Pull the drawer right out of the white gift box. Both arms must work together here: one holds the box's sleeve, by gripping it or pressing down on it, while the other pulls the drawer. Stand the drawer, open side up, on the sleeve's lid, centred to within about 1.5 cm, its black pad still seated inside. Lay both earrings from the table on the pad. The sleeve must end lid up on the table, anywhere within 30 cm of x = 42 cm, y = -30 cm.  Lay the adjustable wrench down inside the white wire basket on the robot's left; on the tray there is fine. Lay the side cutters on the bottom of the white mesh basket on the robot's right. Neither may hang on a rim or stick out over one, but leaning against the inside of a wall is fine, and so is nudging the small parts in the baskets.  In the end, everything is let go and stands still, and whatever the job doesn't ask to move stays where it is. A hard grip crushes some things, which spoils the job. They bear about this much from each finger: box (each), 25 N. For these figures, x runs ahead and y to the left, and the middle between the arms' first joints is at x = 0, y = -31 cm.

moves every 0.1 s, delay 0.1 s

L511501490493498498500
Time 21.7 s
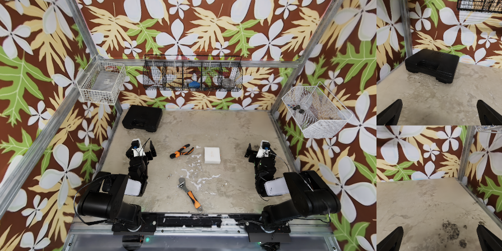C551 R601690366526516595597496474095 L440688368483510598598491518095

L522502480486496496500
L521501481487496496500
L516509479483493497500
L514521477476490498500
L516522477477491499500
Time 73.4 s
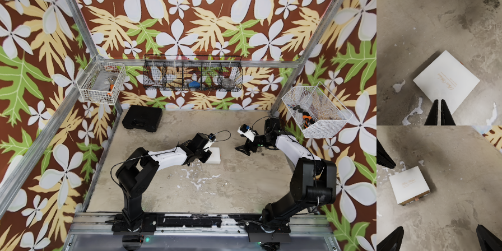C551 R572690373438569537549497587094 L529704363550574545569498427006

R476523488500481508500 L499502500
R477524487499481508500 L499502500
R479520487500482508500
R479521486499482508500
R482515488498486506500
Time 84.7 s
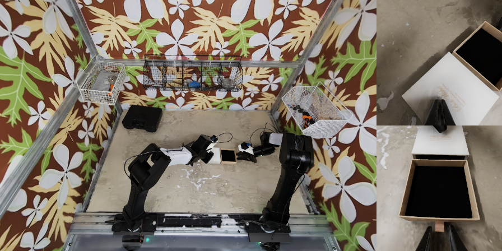C551 R575720366421561504505500600023 L533714367550575545568498427006

R498498500 L478541482490500512500
R499491500500500501540 L484528487493500508500
R500484499500500501540 L491515492496500505500
R500478499499500501540 L497504497498500502500
R500478500500500501533 L497503497
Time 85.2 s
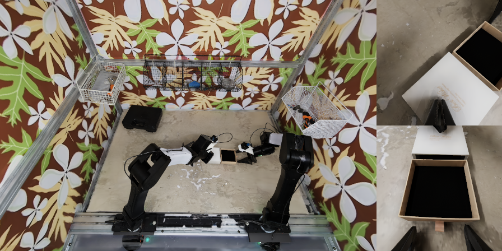C551 R575720366421561503505501600071 L533714367550575545568498427006

R501472502501500501524 L498501497499500501500
R501468502502500501508 L498499498
R499469502502500497500 L495491496
R498473502502500493500 L493482494
R494479501501500486500 L490481492
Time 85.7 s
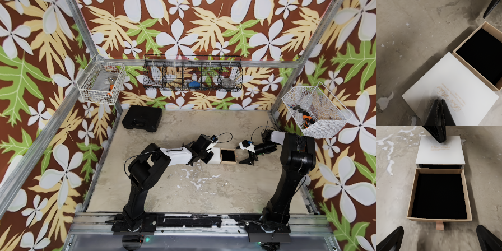C551 R575714366422562503505501600094 L533714367549575544568498427006

R492485500500501481500 L488479491
R490490500499500480500 L479475487
R492495500499502480500 L470470484503500497500
R496499501499503481500 L463466482505499496500
R499499501500503486500 L475466491506500495500
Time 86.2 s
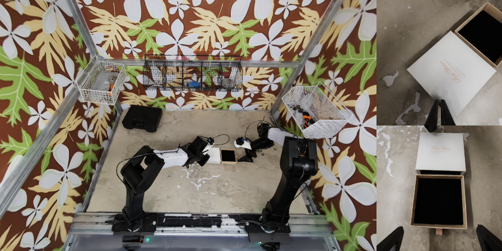C551 R571710366436576502503500600094 L525713361545579541569498428006

R499497501501502486500 L478467491506501495500
R498496502501502485500 L476470488505501496500
R495495501502501483500 L467471482504501496500
R496493502502501487500 L476472487505501496500
R498492504503502487500 L479472489505502496500
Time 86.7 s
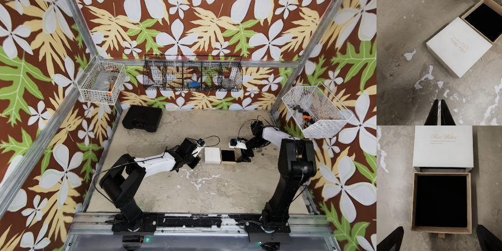C551 R569712365450587500503502600094 L512706355545578544571499429006

R499492506503502488500 L481477488504502496500
R499491506504502488500 L478479486503502497500
R496488507504501489500 L480479487504502497500
R498487509505501491500 L485480490504502497500
R499486509505501492500 L488483491504502497500
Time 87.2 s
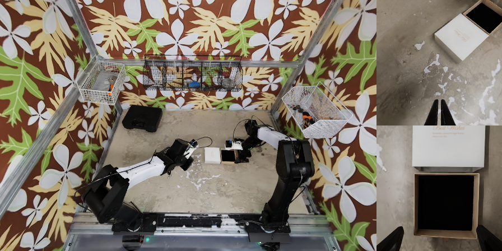C551 R568713365462593498504503600094 L504701351546577545571500429006

R497487507505501489500 L493487494503502497500
R494486506504501485500 L497488497503502497500
R492485506504501484500 L500488499503502497500
R494485507504501483500 L500488499503502496500
R497487505503502482500 L501488500504501496500
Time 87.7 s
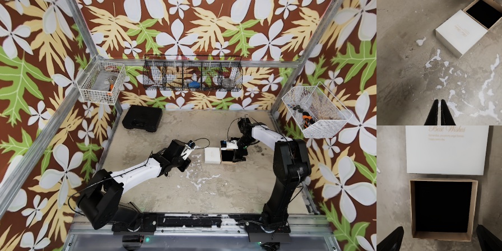C551 R565712366476597499503501600094 L501701349545577545570500429006

R498489504502502482500 L501487500504501496500
R499492503502502486500 L502488501504501496500
R502496502501502491500 L502490502503501497500
R505499501500503495500 L502495502
R504499502500502497500 L501498502
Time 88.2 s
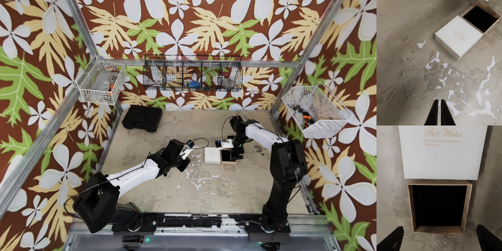C551 R563709366491600502503498600094 L501698349548575546570499428006

R502499503 L501499501
R501499503
R500499503
R500499503
hold
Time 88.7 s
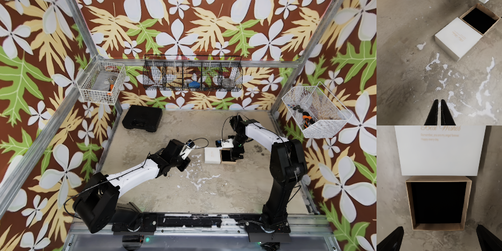C551 R564709367493600502505498600094 L501698349549574546569499428006

hold
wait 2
R496504499
R492509498
R489512498500501500500
R488515498
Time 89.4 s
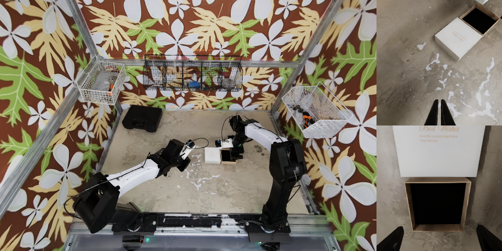C551 R563710367494600502505499600094 L501698349549574546569499428006

R492516497
R496518497
R498519497
R498518498
R498517498
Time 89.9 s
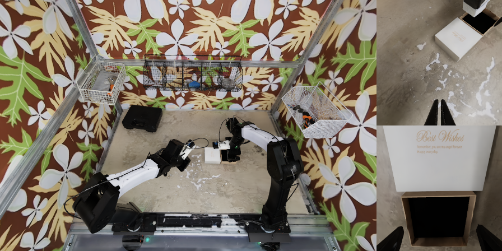C551 R561715367494600501506499600094 L501698349549574546569499428006

R499513499
R499512499
R499513498
R499515497
R500515496
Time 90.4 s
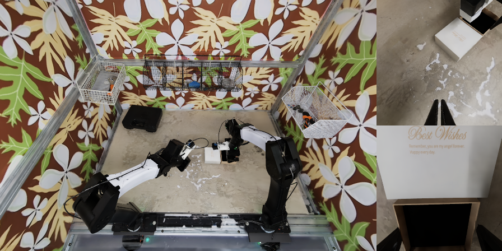C551 R561717367494600502506498600094 L501698349549574546569499428006

R499512497
R499509497
R499507498
R499506497
R500506496
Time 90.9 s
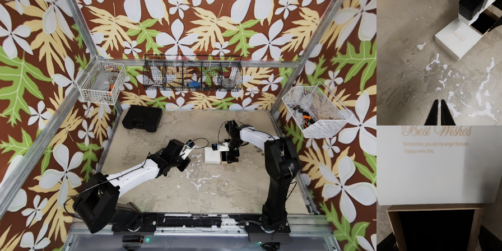C551 R561719367493600502506498600094 L501698349549574546569499428006

R500506496
R500505496
R499503498
hold
hold
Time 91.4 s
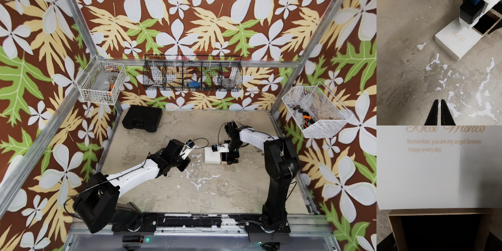C551 R561721366494600502506499600094 L501698349549574546569499428006

hold
hold
hold
R501500500500500500495
R501500500500500500495
R500500500500500500494
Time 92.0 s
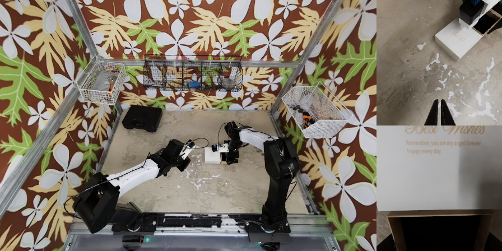C551 R561721366494600502506498600090 L501698349549574546569499428006

R500499500500500500494
R500499500500500500494
R500499499500500500495
R500499499
R501499499
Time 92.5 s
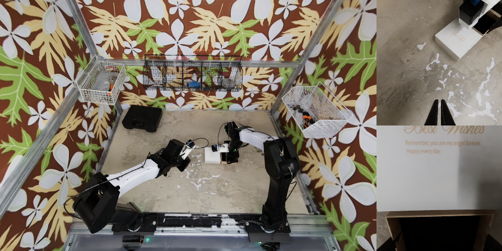C551 R561721366494600502506498600086 L501698349549574546569499428006

R502486499500500500507
R503473499
R504464499
R503456501
R500459505503500501500
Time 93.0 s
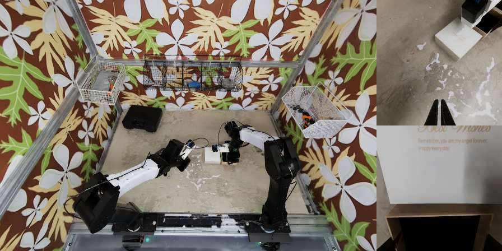C551 R561718365495600499506501600086 L501698349549574546569499428006

R498466504503500501500
R495475503
R492480502
R477481504503500501500
R464483506503500501500
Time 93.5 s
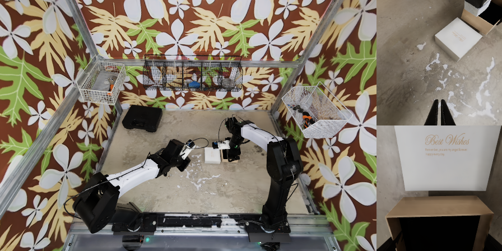C551 R560712365495600499506501600086 L501698349549574546569499428006

R455486507503501501500
R456492506
R470498503
R477498503500503500500
R481496504500503500500
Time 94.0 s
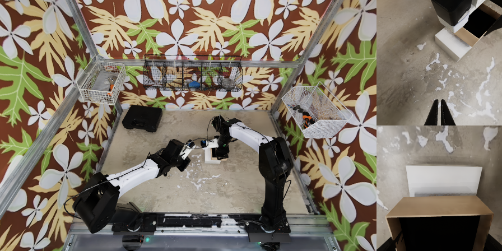C551 R543709366494600501504499600086 L501698349549574546569499428006

R480494506
R481495506
R485497504
R490499503
R493500504
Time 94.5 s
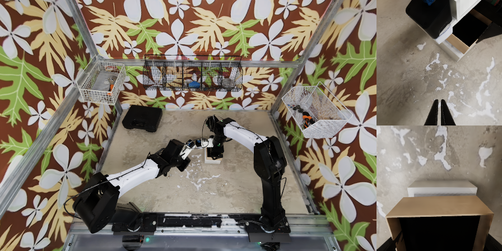C551 R538709367494600501505499600086 L501698349549574546569499428006

R494501505
R495502505
R495503506
R495504506
R495504506
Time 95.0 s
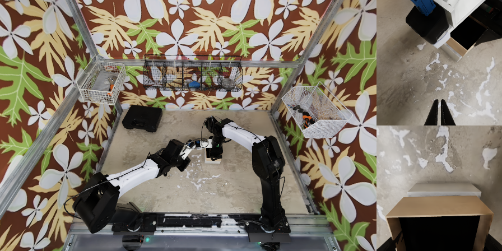C551 R537711367494600500506500600086 L501698349549574546569499428006

R496504505
R497503503
R497502503
R497502503
R498502502
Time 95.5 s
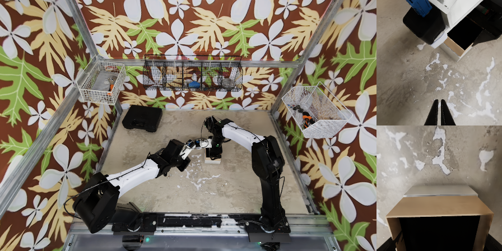C551 R536711367494600501506499600086 L501698349549574546569499428006

R499501502
hold
hold
hold
R499500501501500500514
R499500501501500500509
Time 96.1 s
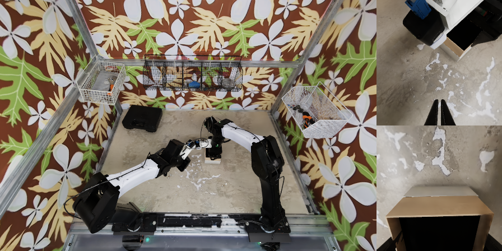C551 R536712368494600501506499600087 L501698349549574546569499428006

R500500500500500500506
hold
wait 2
R501491499
R501483499
R501474499
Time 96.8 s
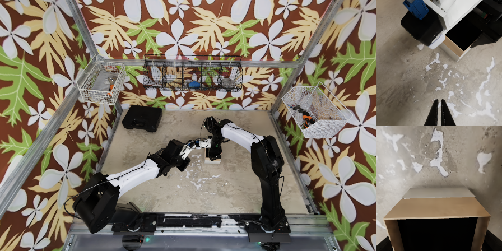C551 R536711368494600502506498600094 L501698349549574546569499428006

R500468501
R501467499
R502467497
R504473495
R505478495
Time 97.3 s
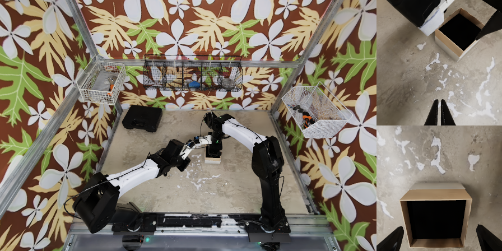C551 R535703369494600501506499600094 L501698349549574546569499428006

R511483490500498502500
R517482487501496503500
R525484477502493505500
R528484473503491507500
R528485472504490509500
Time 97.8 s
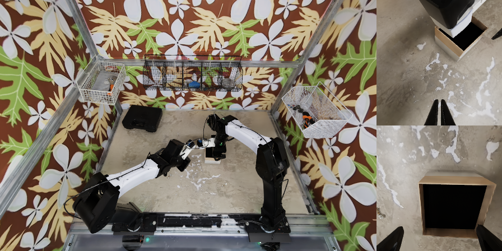C551 R543703360496600497502504600094 L501698349549574546569499428006

R522489472505488509495
R518494470504487509495
R515497467504487509494
R511500466504487508494
R508502466504487508494
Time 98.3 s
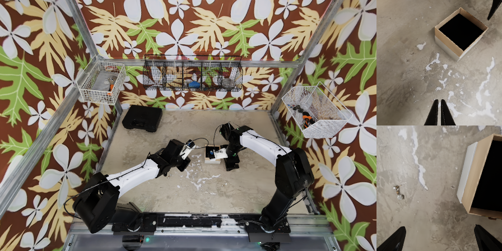C551 R553704346493600495491504600087 L501698349549574546569499428006

R505503469505487508494
R501501479504490507494
R497502484504491507494
R494502487504491507494
R494503484503491506494
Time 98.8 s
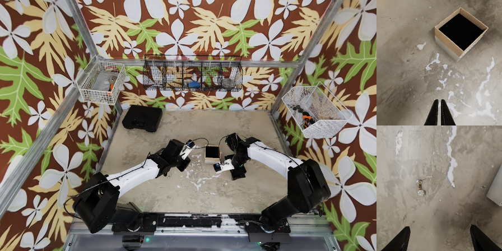C551 R557709334490599495480503598076 L501698349549574546569499428006

R495501485503492506494
R494499489504493506494
R494498491503495505494
R494498492503495505494
R494498493502495505494
